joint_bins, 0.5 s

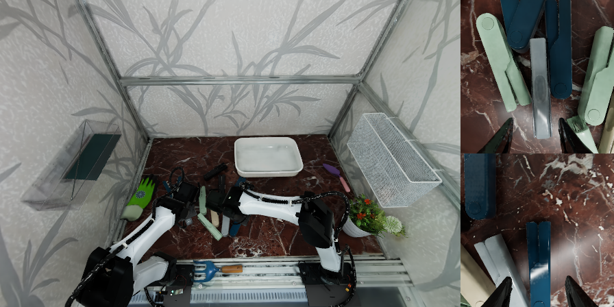R joints 65 118 94 -66 19 94, 212 24 76, 29 -14 -95, -47 -88 -1, 53. L joints -21 65 37 -44 -16 -42, 226 267 73, 37 16 -91, 39 -92 -1, 47. Camera -121 61 882, 64 0 -77, -1 -100 -1

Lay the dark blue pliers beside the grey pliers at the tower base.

128 129 129 127 127 128 141 128 128 127 128 128 128 126
